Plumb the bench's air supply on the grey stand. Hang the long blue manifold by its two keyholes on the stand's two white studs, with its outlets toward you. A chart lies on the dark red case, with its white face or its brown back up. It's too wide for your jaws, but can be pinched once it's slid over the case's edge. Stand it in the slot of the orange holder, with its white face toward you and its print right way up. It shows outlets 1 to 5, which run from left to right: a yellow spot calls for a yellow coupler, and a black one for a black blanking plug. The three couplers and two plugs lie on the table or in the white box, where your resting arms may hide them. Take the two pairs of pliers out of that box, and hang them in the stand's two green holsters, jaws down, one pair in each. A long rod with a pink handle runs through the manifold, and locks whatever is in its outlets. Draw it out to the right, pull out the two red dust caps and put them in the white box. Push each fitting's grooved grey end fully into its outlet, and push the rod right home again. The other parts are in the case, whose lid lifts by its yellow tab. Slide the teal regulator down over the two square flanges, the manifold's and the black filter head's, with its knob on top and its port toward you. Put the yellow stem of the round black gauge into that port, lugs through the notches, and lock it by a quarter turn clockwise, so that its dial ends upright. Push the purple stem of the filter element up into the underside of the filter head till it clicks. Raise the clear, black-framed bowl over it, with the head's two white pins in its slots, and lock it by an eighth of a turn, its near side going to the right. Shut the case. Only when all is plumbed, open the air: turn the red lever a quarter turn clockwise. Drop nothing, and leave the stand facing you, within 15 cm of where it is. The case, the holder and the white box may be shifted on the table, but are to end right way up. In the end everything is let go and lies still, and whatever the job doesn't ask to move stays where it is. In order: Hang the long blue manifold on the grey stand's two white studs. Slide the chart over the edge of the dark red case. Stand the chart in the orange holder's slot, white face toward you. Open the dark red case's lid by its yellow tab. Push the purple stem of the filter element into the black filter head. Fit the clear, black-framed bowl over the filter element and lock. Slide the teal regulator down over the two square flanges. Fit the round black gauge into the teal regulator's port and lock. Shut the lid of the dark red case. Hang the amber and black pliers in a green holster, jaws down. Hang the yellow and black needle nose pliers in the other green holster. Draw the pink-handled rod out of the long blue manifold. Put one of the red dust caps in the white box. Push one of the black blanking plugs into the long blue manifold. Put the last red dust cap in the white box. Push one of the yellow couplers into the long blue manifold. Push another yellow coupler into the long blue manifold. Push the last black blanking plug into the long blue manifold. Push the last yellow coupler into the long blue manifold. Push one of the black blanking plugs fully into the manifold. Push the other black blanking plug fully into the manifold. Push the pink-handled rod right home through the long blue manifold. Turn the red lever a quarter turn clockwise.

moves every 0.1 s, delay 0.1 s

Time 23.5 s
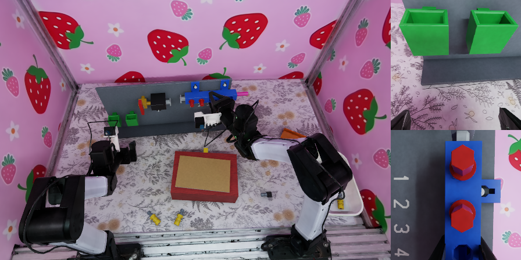C557 R514666398448503586499400504030 L430703368500552586600496502093

R500508501
R500509500
R501510500
R501513500498500500490
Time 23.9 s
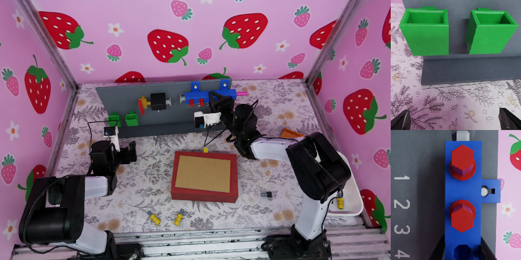C557 R514667399448503586499400503030 L430703368500552586600496502093

R501515499
R501516499497500499490
R501517499497500499490
R502517499496500499490
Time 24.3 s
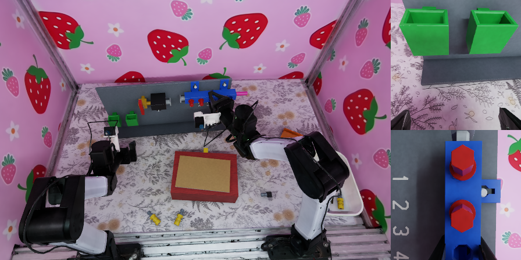C557 R514667399448502586500400502030 L430703368500552586600496502093

R502516498496500499490
R502517498496500499490
R502516498496500499490
R502516498496500499490
R502516498496500499490
R502516498496500499490
R502516498496500499490
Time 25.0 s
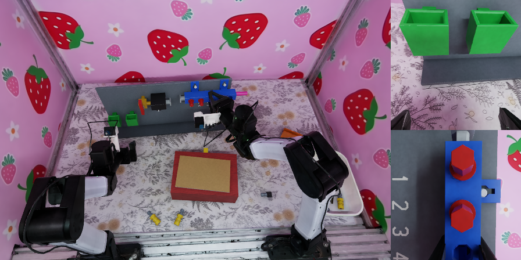C557 R514667399448501585500400501030 L430703368500552586600496502093

R502516498496500499490
R502515498496501498490
R502511499496501499490
R501510499496501499490
